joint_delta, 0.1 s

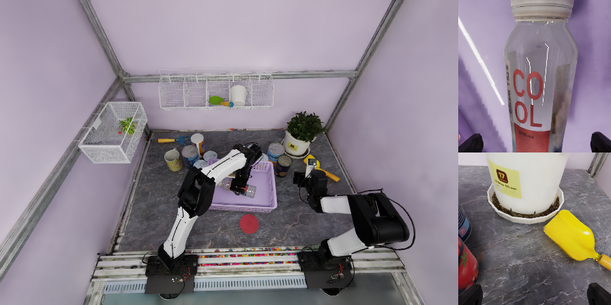R joints 3 88 22 40 11 1, 383 -317 72, 89 -16 -43, -13 -99 9, 89. L joints -43 127 110 -74 -1 -114, 321 19 69, 0 3 -100, 95 -32 -1, 89. Camera -120 78 876, 62 -1 -78, -2 -100 0

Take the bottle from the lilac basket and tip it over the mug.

L503505466545502507500
